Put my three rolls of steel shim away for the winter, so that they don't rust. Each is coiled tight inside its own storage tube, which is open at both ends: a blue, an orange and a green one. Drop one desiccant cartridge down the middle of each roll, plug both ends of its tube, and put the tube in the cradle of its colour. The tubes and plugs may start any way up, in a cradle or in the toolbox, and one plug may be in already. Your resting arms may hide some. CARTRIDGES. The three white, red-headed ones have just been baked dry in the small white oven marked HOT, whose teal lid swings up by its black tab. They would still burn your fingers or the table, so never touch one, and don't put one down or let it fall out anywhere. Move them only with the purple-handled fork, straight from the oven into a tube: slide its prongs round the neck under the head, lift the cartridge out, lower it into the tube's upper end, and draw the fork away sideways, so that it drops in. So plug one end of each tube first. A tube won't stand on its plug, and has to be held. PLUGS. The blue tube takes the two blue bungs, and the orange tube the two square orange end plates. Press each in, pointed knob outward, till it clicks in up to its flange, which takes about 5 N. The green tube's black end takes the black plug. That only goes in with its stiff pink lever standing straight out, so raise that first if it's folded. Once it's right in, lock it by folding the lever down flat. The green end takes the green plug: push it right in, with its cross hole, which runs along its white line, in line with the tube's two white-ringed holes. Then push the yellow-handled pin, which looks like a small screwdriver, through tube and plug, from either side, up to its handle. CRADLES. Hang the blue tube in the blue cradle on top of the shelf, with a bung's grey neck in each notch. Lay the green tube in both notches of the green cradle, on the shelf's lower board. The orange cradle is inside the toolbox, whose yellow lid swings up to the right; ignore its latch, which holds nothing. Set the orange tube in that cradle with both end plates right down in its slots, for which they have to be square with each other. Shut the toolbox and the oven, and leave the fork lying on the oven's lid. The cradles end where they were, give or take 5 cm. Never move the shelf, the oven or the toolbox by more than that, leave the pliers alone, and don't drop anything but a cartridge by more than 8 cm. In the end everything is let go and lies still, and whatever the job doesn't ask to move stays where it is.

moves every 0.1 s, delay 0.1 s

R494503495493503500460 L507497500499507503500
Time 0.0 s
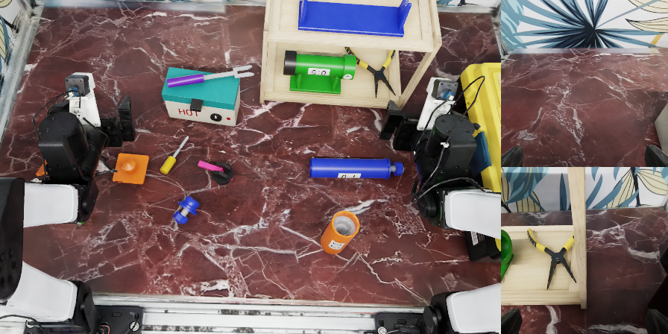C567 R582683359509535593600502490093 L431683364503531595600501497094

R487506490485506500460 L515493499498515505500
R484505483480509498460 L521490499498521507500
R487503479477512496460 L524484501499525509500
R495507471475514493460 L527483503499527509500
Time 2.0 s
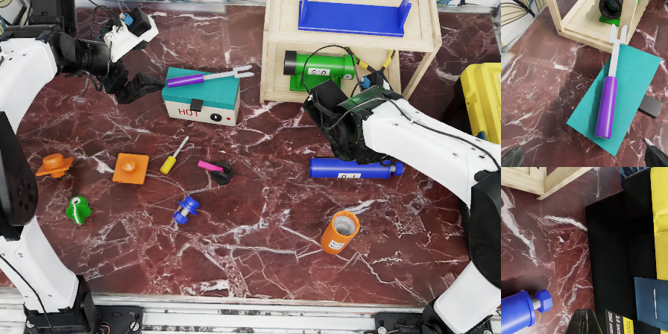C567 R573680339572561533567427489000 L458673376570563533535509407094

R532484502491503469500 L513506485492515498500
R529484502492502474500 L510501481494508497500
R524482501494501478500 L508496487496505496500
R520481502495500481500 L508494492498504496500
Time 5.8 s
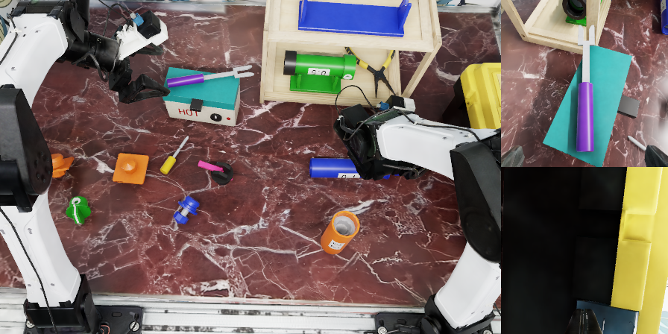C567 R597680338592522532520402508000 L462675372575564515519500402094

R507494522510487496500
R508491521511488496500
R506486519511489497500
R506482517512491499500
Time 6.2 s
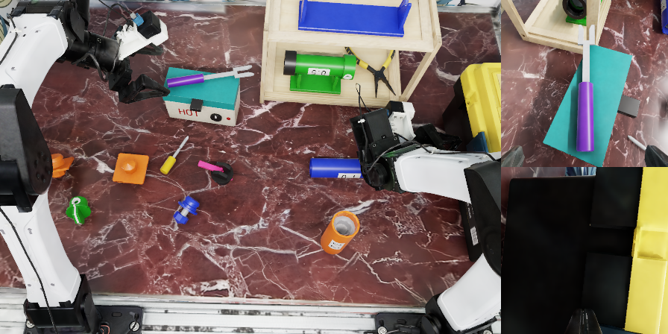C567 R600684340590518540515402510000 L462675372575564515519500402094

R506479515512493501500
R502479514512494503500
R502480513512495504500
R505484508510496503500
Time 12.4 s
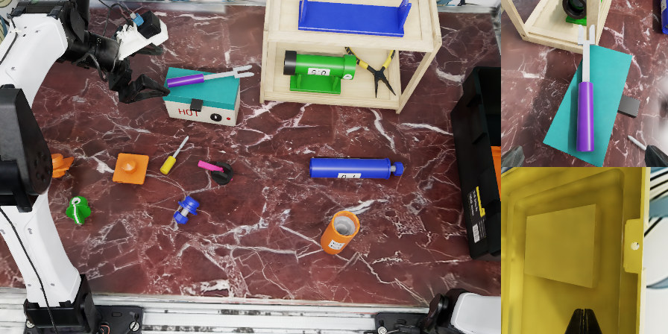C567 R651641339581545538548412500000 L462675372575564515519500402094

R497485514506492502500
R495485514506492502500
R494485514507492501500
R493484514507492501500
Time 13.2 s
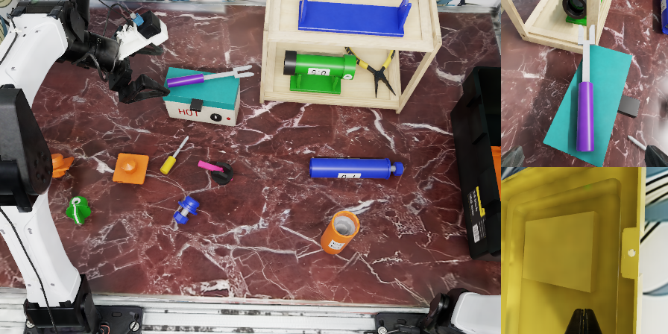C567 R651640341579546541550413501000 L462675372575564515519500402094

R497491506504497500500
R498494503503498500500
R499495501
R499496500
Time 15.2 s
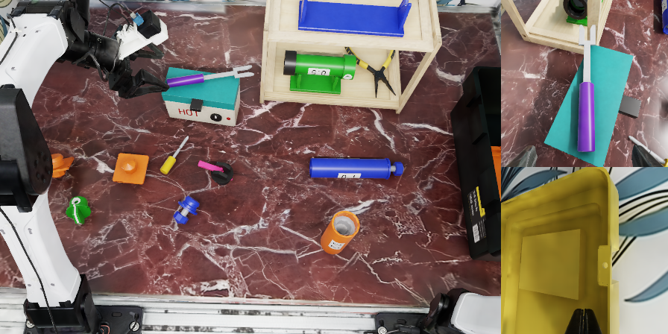C567 R649635342577543547550413498000 L462675373575564516519501402064

R457495488500501502500 L524521503498502498474
R457508492499502505500 L520518503499501498484
R460517497498502506500 L514513503
R462523498498503506500 L511508504
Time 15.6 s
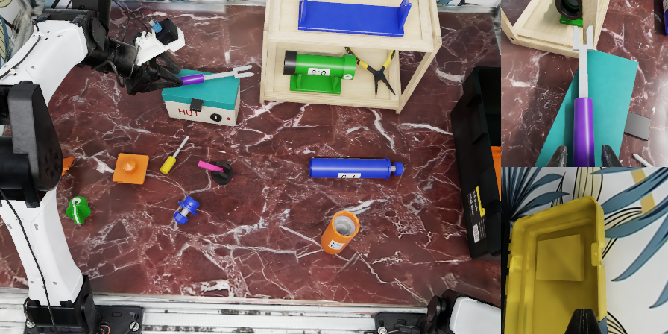C567 R636629341576542550550414495000 L469681373576563513517499401029

R461523498499503506500 L509507503
R459522499500503505500 L509507501
R459520499501503505500 L506507500
R460520498502503505500 L505506499
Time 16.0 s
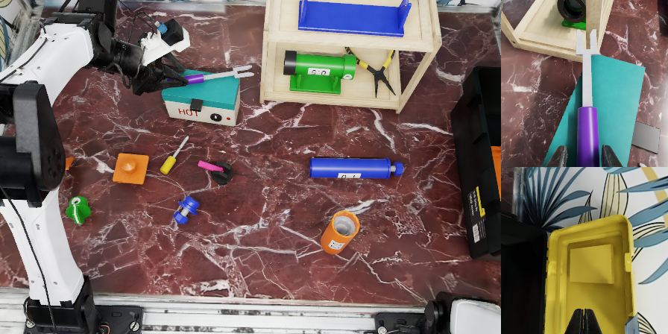C567 R621634343572545552555417495000 L471682375577563514517501402029

R460521497502503504500 L503505499
R460521497503503504500 L503505498
R460521497503503504500 L503505498
R461521497503503503500 L503505498
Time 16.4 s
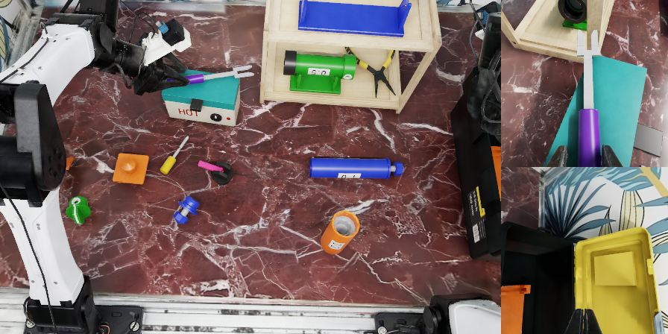C567 R607637344568546557560420492000 L471682375577562514518501402029

R461523497502502503500 L502504498
R460524497502502503500 L502502499
R461523496502502503500
R460522496503501503500 L500500500500500500471
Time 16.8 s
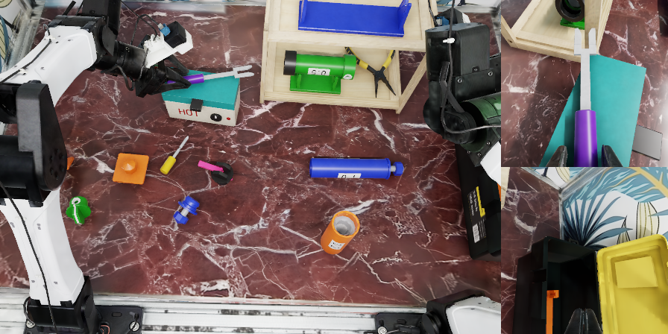C567 R592641345564546561565424489000 L472683374577562514517500402029

R460520496504501503500 L500500500500500501471
R460518496505501503500 L500500500500500501484
R461519496505501503500 L500500500500500500484
R461517496505500503500 L500500500500500500484
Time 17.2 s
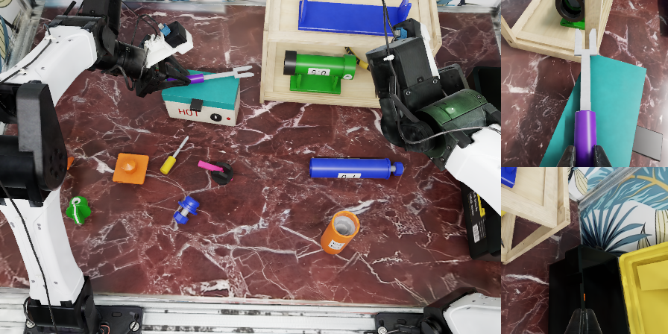C567 R578646346559546566569429487000 L472683374577562514517500402017

R460515496506500504500
R459514497506500504500
R459513497506500505500
R459511498507500505500
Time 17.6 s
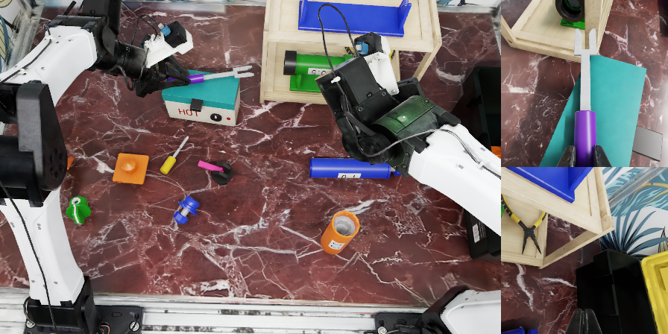C567 R563651346554547570574435486000 L472683374577562514517500402017

R459510498507500506500
R458510498507500506500
R458511498506500506500
R458512497506500506500
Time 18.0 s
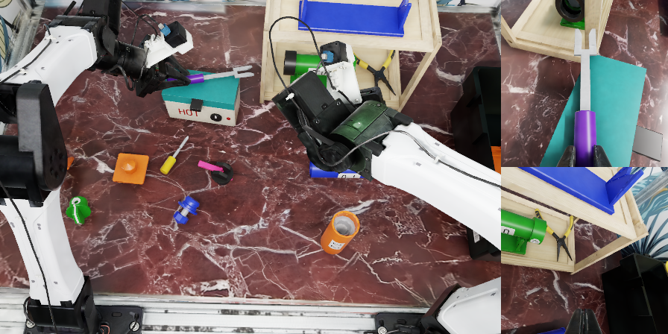C567 R549655346547547575580443485000 L472683374577562514517500402017

R458513497506500506500
R458513497506499506500
R457513497506500507500
R457513498506500507500
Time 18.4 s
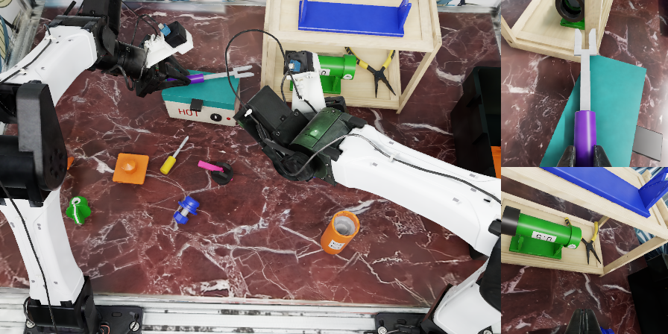C567 R535659346541547578586451484000 L472683374577562514517500402017

R455513499506500508500
R471510498505500505500
R470510498505500505500
R466511499505500506500
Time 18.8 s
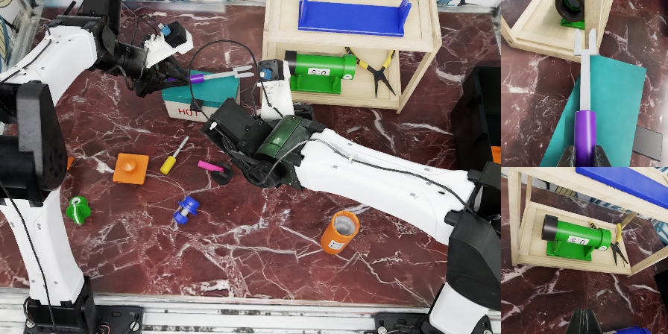C567 R523662346536547581590461483000 L472683374577562514517500402017

R456514499506499507500
R453518498505499508500
R454517498505499508500
R454516499506500509500
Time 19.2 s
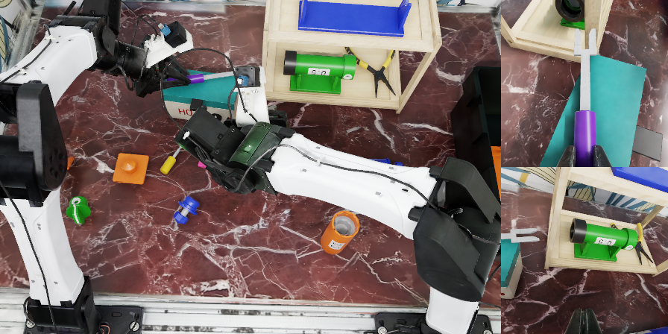C567 R510666347530547583594470483000 L472683374577562514517500402017

R454516498506500510500
R453517498506500510500
R454518498505500510500
R454518499506500510500
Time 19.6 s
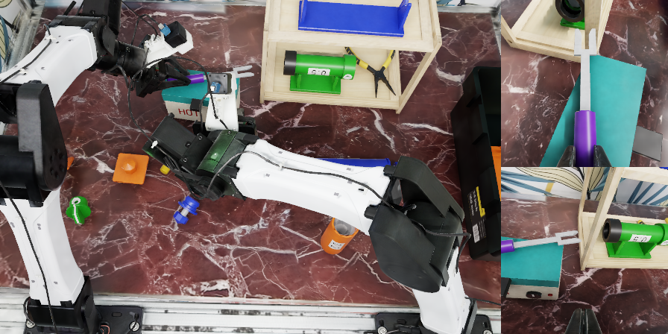C567 R496670348523546586597484483000 L472683374577562514517500402017

R454520499506499510500
R457520499505499509500
R465525501504500506500
R473527502503500504500
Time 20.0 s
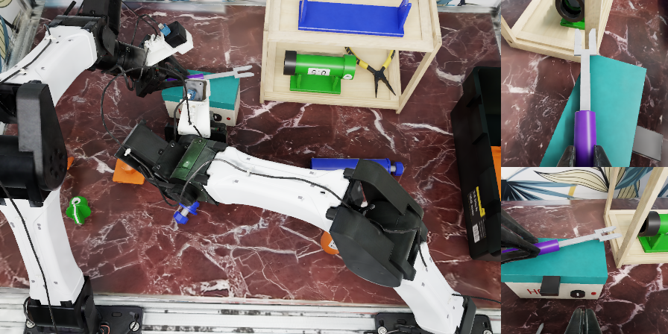C567 R482674350517544588598497483000 L472683374577562514517500402017

R480529503503500501500
R487524500
R490521500
R492518501
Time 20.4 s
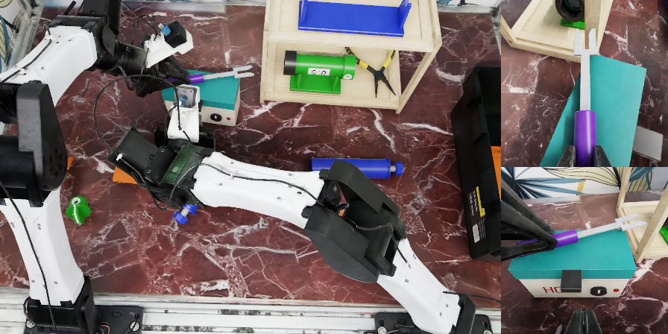C567 R477680351515543589598501483000 L472683374577562514517500402017

R493519501
R494521501501500497500
R496521501500501496500
R497521502500501495500
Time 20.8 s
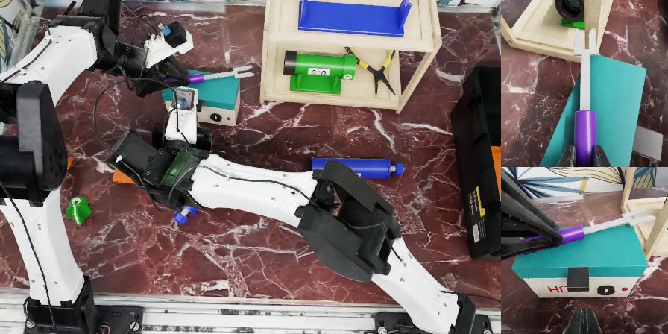C567 R475682352514542590598504483000 L472683374577562514517500402017

R497520502500501495500
R499521501500500495500
R499518500500500495500
R500516499500500496500
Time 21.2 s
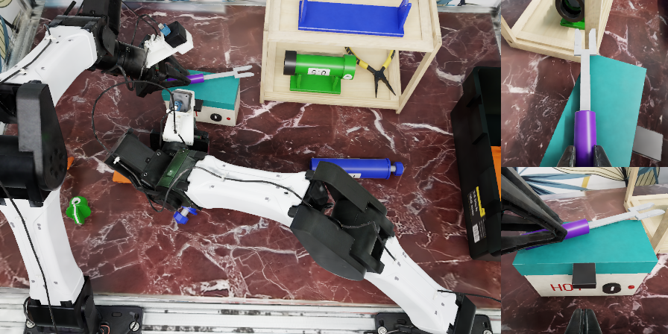C567 R474684353514542590598504483000 L472683374577562514517500402017

R501516499500500495500
R501516499499500494500
R502517498499500494500
R502517498499500494500
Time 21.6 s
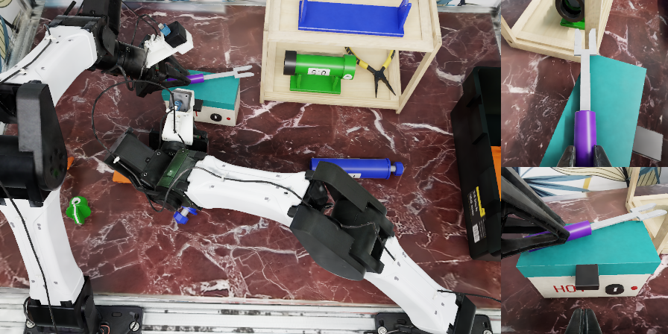C567 R474685353513542590598505483000 L472683374577562514517500402017

R503514498499500494500
R503508499500500495500
R502502499500500497500
R502499500
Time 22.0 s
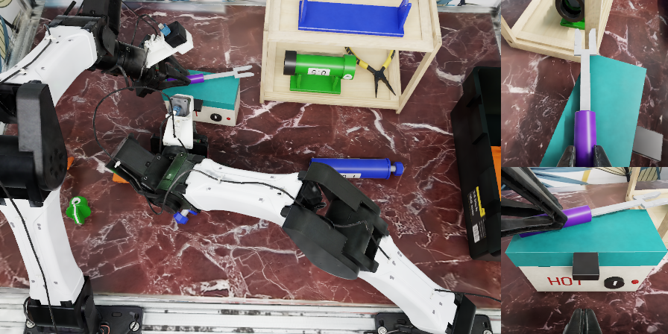C567 R474689353515542589599501483000 L472683374577562514517500402017

R502499500
hold
hold
hold
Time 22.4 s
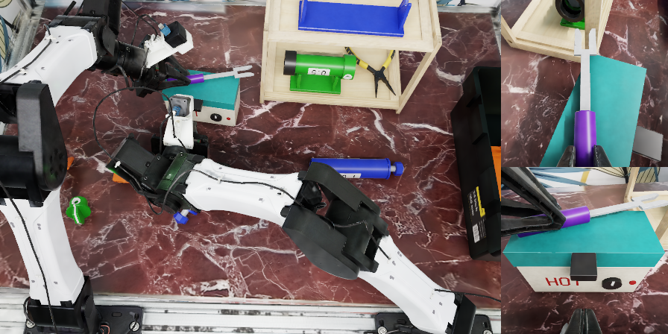C567 R474689353516542589599500483000 L472683374577562514517500402017

hold
L496493500
L493486501500499500490
L490477500500498501490
L487468500500497501490
L478463494502491502490
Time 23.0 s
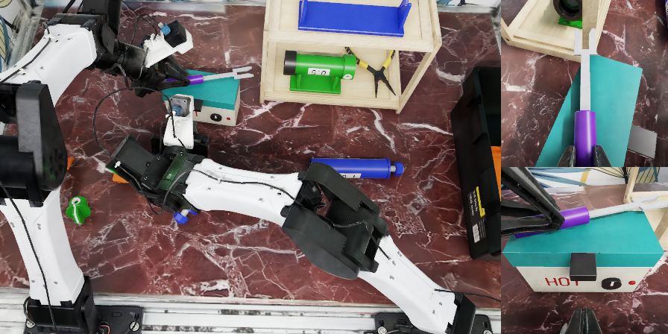C567 R474689353516542589599500483000 L472682374576563512518497402017

L467461488502485503490
L468464487503485503490
L466464488505482503490
L465470488505480503490
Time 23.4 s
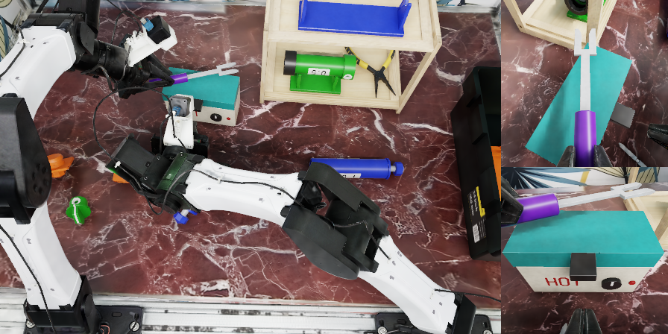C567 R474689353516542589599500483000 L464676370572566519529496404017

L469478489504482502490
R501504504 L466475492505480502490
R501508509501500500500 L464473492507479502490
R501508509 L470476492506482502490
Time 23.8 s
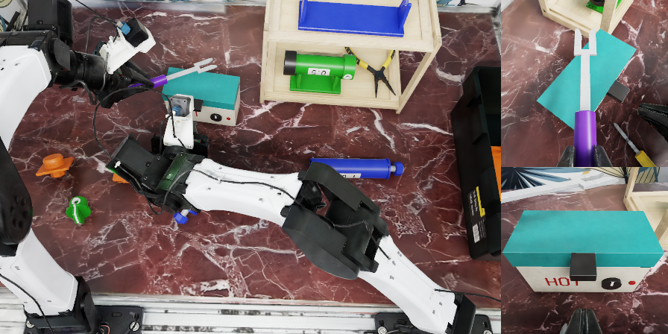C567 R474689353516542589599500483000 L455672364566569531546497411017

R502513511 L467474491507481502490
R502518512 L464473491507479502490
R501518509 L469479492506482502490
R501519514 L467476491507480502490
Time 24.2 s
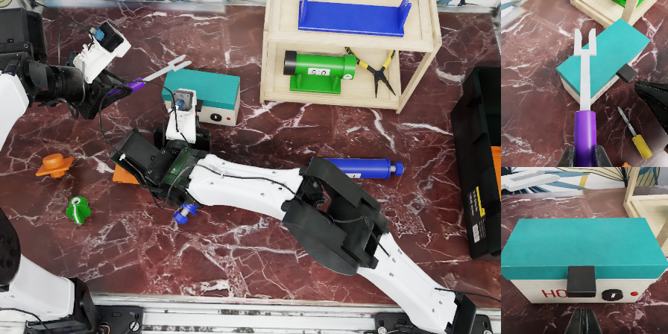C567 R475689357516540590598500482000 L445669359557569544562498422017

R501519520 L465475490507478502490
R500516518 L470479491506482502490
R498513511 L467476491508480502490
R494507504499498502500 L464476489508479502490
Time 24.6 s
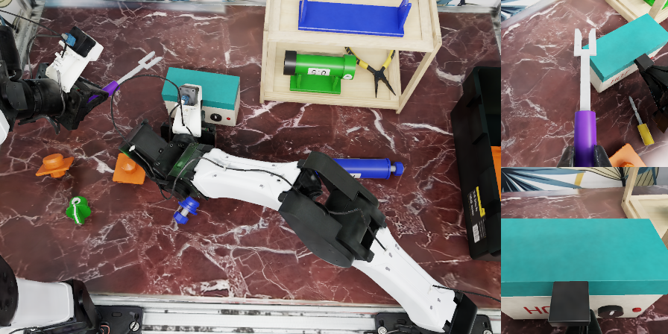C567 R478693362519540590598498480000 L437666355547570554576500435017

R491504500500497503500 L470480491507483501490
R491496499500497503500 L468476490508481502490
R491488498500497503500 L466475488508479502490
R492489498499498502500 L471479489507482501490
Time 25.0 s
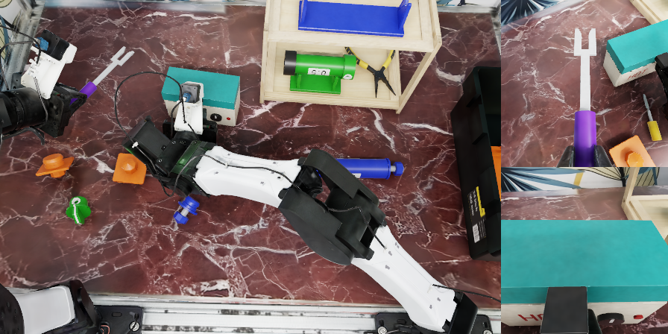C567 R478693363518540590598498481000 L428663351536568563586502449017

R494480500499498502500 L480480496507488502490
R494472502500498503500 L490485501506495502490
R496466505500498503500 L493489502505497502490
R498459509500499503500 L494489502505498502490
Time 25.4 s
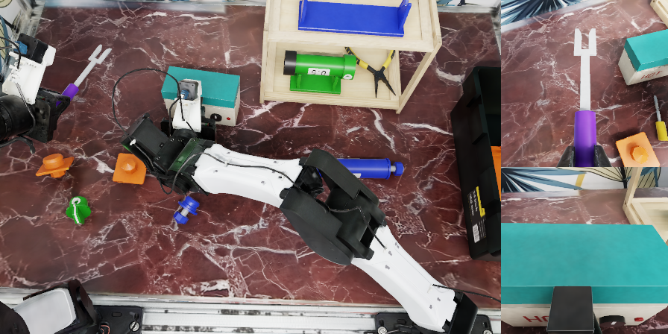C567 R478692363518541590598497482000 L423660349529567568591503459017

R498454513500499504500 L494489503505498502490
R500453515500499504500 L495489502505498502490
R503458518500499503500 L496491502504499502490
R505462519 L498494501503499501490
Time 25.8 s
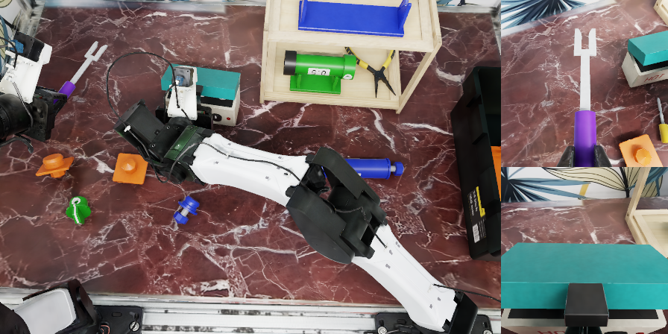C567 R476685366517541590598497482000 L422659349527566570592504461017

R505464521 L499498501
R504468520
R503473520
R501479519
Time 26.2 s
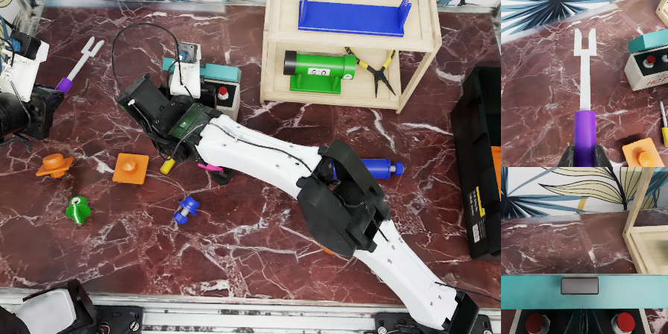C567 R478677373517541590598499482000 L422658350526564572592506461017

R501487519
R501496518
R500505515497498499500
R499509509496498498500
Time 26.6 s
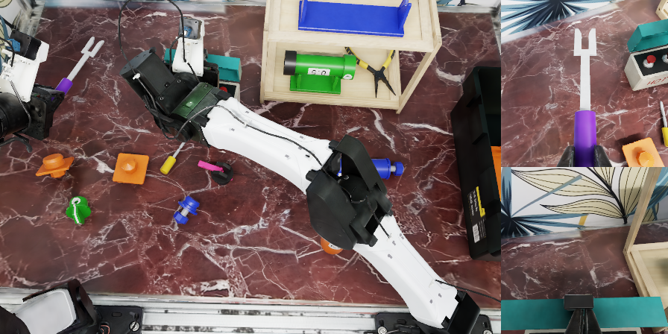C567 R480670379517539590598502481000 L422658350526564572592506461017

R498508507497498499500
R498505507497498499500
R498503509
R499503510
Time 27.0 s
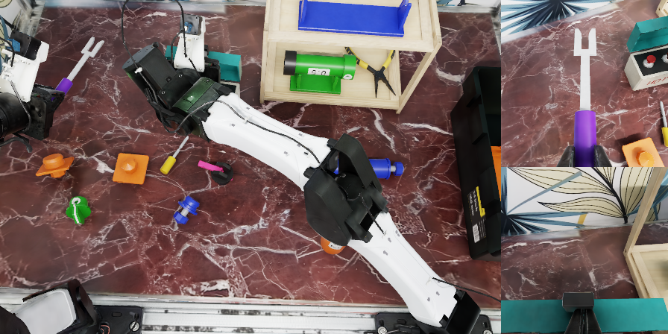C567 R480671382517540590598500481000 L422658350526564572592506461017

R501505510
R500506507
R498505503
R497505501
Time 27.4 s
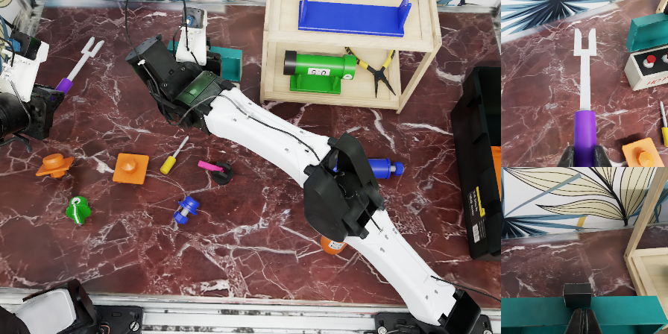C567 R481671384517541590598500481000 L422658350526564572592506461017

R497504500
R497503501
R497504500
R497503500
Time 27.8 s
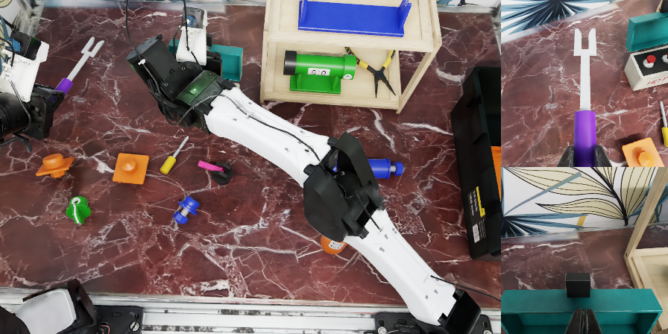C567 R481672384517541589598499482000 L422658350526564572592506461017

R498503500
R499502501
hold
hold
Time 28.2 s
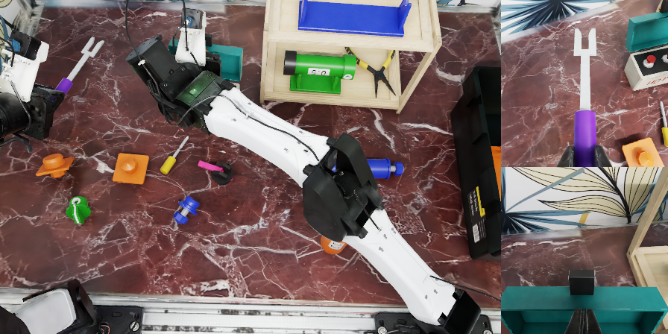C567 R480673384516542589599499483000 L422658350526564572592506461017

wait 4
R498496493
R495494487
R496489478500499500500
R496483468500498500500
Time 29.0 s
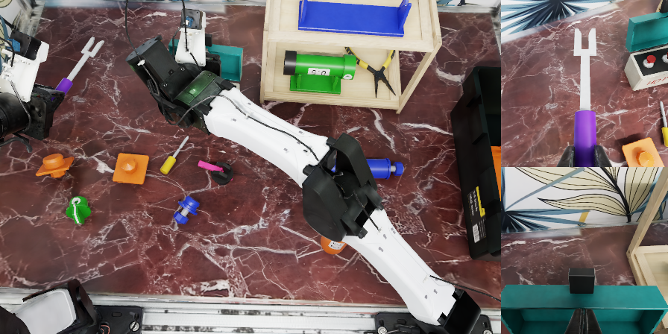C567 R480673384516543589599498483000 L422658350526564572592506461017

R503480469497495497540
R510469477496493496540
R518466486494490494540
R520471488491486492522
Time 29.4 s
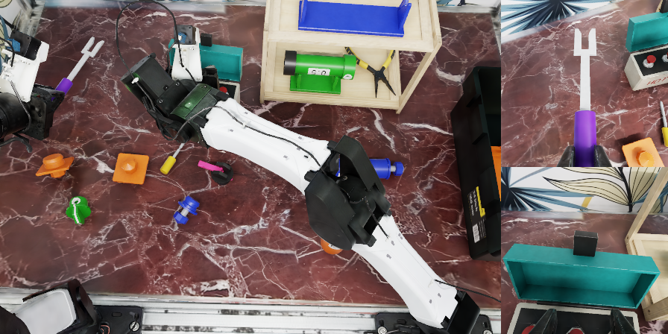C567 R479674375513548587599491490043 L422658350526564572592506461017

R523481488489484489514
R523489488488483488500
R523493485487482487500
R522495483487481487500
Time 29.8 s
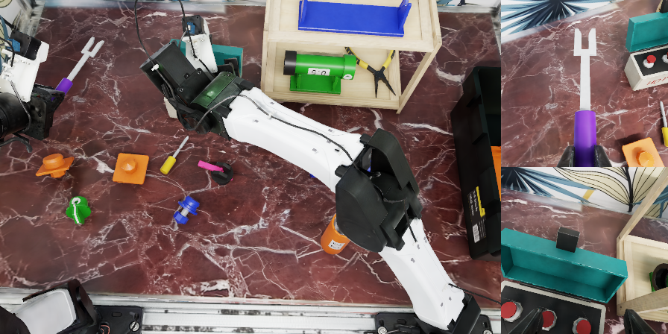C567 R486671373507557582598480505060 L422658350526564572592506461017

R523494481487480487500
R524494481487480488500
R525495480488480488500
R526497479488480488500
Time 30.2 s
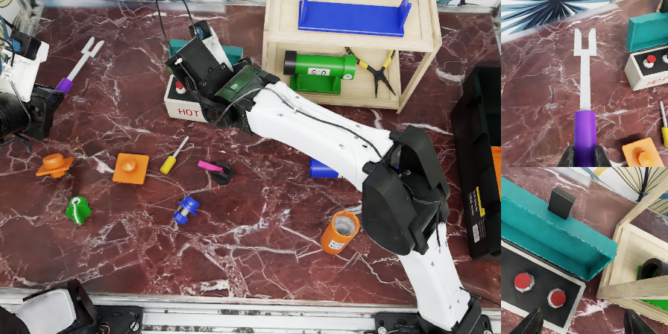C567 R493673368502568574591469526060 L422658350526564572592506461017

R527499477487479488500
R527500477487479489500
R528501476487479489500
R529502475487479490500
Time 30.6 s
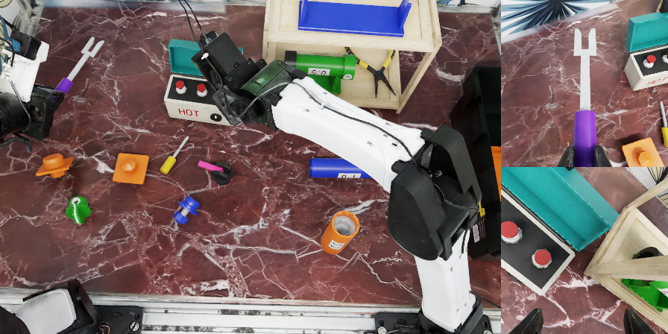C567 R501675363499577563580463547060 L422658350526564572592506461017

R529503474487478490500
R530503473487478490500
R531504472487478491500
R532505471486478491500
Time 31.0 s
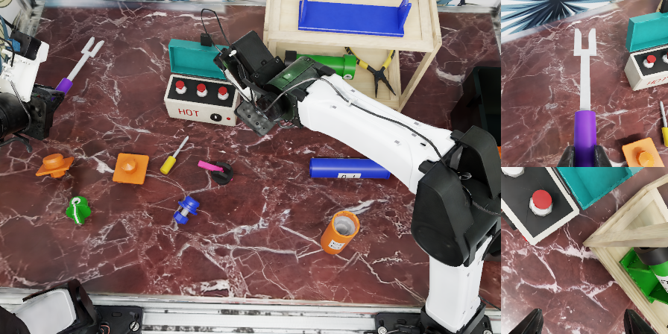C567 R511678357497586551566463566060 L422658350526564572592506461017

R533506471486477491500
R534507471485477492500
R536508469485477492500
R537509468484477493500
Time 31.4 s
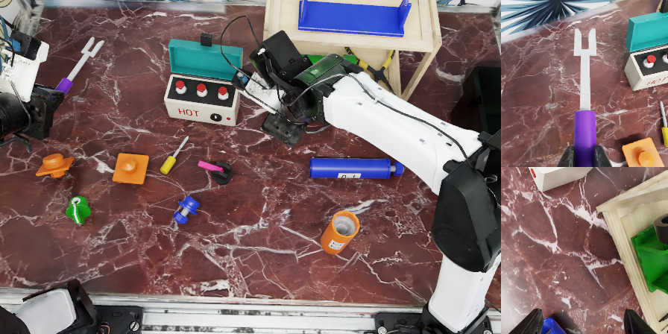C567 R521682351497592538548468582060 L422658350526564572592506461017

R538509468484477493500
R539510468484477494500
R528505473488482496500
R529506473487483496500
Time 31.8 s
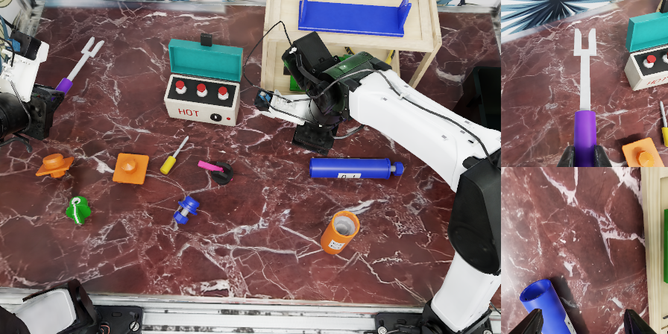C567 R533686346498597524530477593060 L422658350526564572592506461017

R529506474488484497500
R529506474488485497500
R529506475489487497500
R523503478490489498500
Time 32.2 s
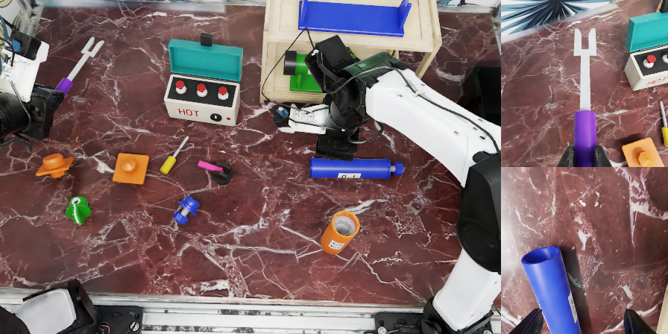C567 R542689342501599514516486598060 L422658350526564572592506461017

R520502479491490499500
R517501480492492500500
R515501480493494500500
R512500481493495500500
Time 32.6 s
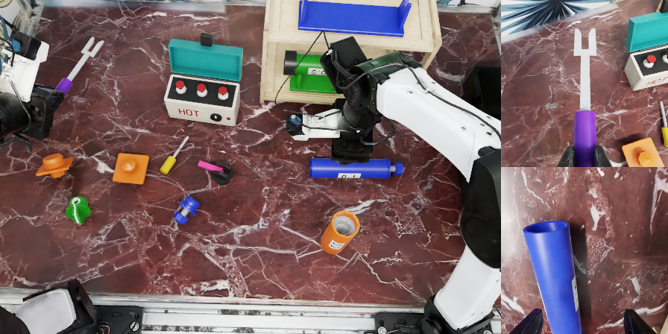C567 R547691340502600508508492599060 L422658350526564572592506461017

R511499482494495500500
R511499482494496500500
R511500481494496500500
R510500481494497500500
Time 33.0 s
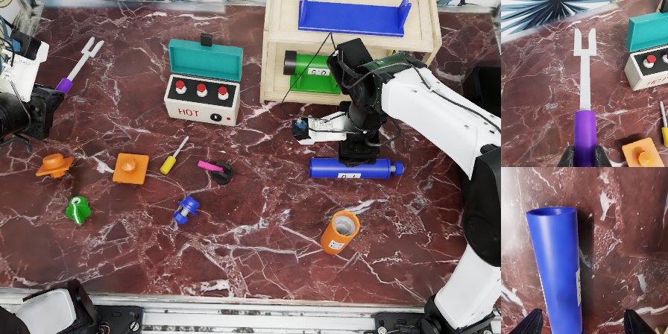C567 R550692339503600506504494600060 L422658350526564572592506461017

R507498482495498500500
R505497484495499501500
R504497484496499501500
R504496484496499501500
